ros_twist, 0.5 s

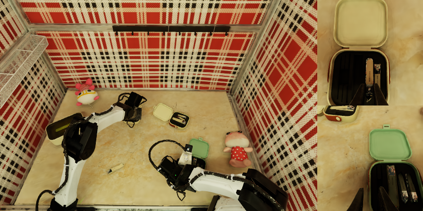R 219 -192 58, 69 -25 -67, -33 -95 1, 22. L 513 78 50, 57 -1 -82, -4 -100 -1, 11. Camera -121 -60 883, 64 0 -76, 0 -100 1

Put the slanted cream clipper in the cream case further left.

right_twist: {linear: {x: 0.000, y: 0.000, z: 0.000}, angular: {x: 0.00, y: 0.00, z: 0.00}}
right_gripper: {position: 0.022}
left_twist: {linear: {x: -0.011, y: 0.003, z: -0.016}, angular: {x: 0.00, y: -0.01, z: -0.07}}
left_gripper: {position: 0.000}
